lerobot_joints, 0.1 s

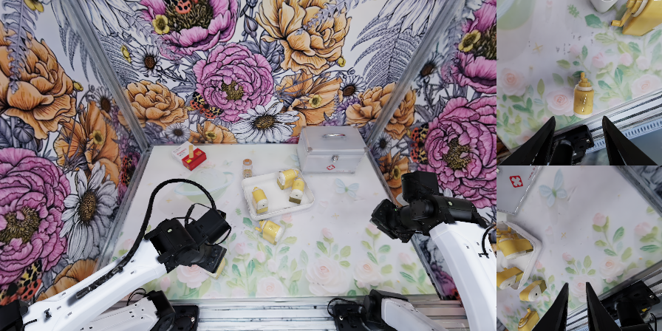R joints -11 62 61 -69 -4 35, 220 -335 192, 35 0 -94, -66 -71 -25, 25. L joints -47 62 51 -66 -7 -21, 151 172 145, 25 -8 -96, -44 -90 -4, 65. Camera -62 58 798, 65 -1 -76, -1 -100 0
{"right_j1.pos": -10.6, "right_j2.pos": 62.4, "right_j3.pos": 61.3, "right_j4.pos": -69.2, "right_j5.pos": -3.7, "right_j6.pos": 34.8, "right_grip.pos": 27, "left_j1.pos": -47.4, "left_j2.pos": 61.5, "left_j3.pos": 51.5, "left_j4.pos": -66.5, "left_j5.pos": -7.5, "left_j6.pos": -20.6, "left_grip.pos": 70}

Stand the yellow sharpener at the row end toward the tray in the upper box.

{"right_j1.pos": -10.6, "right_j2.pos": 62.4, "right_j3.pos": 61.3, "right_j4.pos": -69.2, "right_j5.pos": -3.7, "right_j6.pos": 34.8, "right_grip.pos": 27, "left_j1.pos": -46.5, "left_j2.pos": 59.1, "left_j3.pos": 47.5, "left_j4.pos": -63.6, "left_j5.pos": -5.4, "left_j6.pos": -18.8, "left_grip.pos": 71}
